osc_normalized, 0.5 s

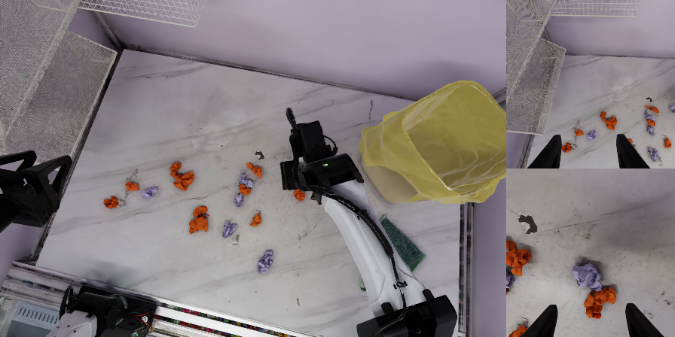R 429 -77 81, 24 9 -97, 35 -94 0, 64. L 279 321 389, 80 5 -59, 6 -100 -1, 46. Camera 234 1 770, 25 6 -97, 22 -98 0

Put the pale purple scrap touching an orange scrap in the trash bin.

[0.015, 0.041, -0.289, 0.011, 0.012, 0.232, -0.38, 0.001, 0.005, 0.004, -0.001, -0.001, 0.004, 0.00]
